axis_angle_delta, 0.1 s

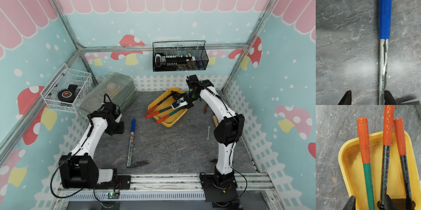R 399 -92 206, 7 52 -85, 82 46 35, 31. L 257 281 139, 16 -11 -98, 1 -99 11, 39. Camera -122 42 882, 62 0 -78, -1 -100 0

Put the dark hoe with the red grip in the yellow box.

done
